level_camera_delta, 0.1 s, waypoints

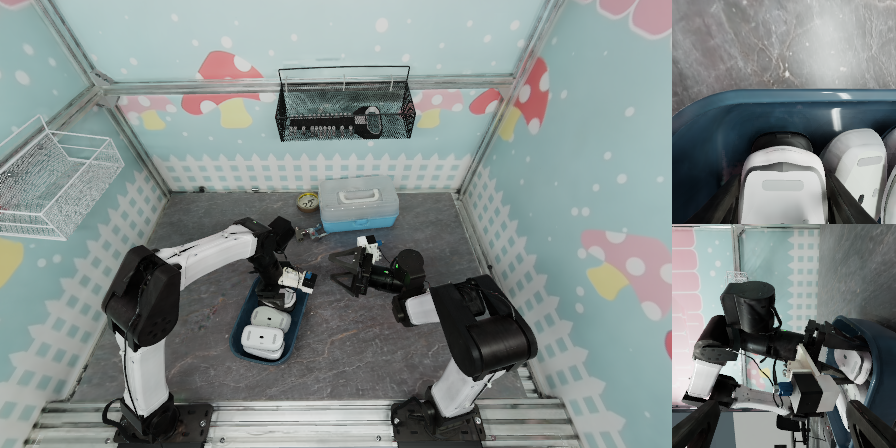R -2 623 359, -97 1 24, 1 100 -2, 92. L -145 741 339, 21 96 -20, -20 -16 -97, 57. Camera 797, 0 78 63, 100 0 0

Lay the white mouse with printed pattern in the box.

R500499501500501500501 L501499501501499499460
